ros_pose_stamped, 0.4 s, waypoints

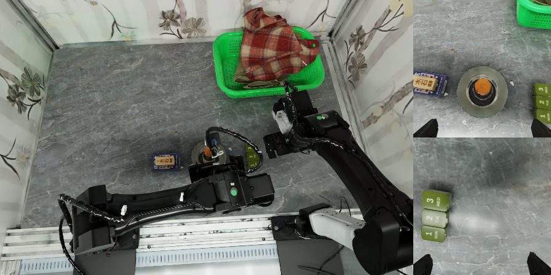R 237 -252 111, 16 4 -99, 21 -98 -1, 94. L 181 -34 168, 67 10 -73, 16 -99 0, 95. Camera -13 -8 865, 36 -1 -93, -6 -100 -1
right_pose: {position: {x: 0.2366, y: -0.2524, z: 0.1111}, orientation: {x: -0.991, y: -0.107, z: -0.081, w: 0.012}}
right_gripper: {position: 0.0943}
left_pose: {position: {x: 0.1810, y: -0.0342, z: 0.1675}, orientation: {x: -0.928, y: -0.075, z: -0.365, w: 0.027}}
left_gripper: {position: 0.0951}

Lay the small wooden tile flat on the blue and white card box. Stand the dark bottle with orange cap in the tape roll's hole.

finished: true
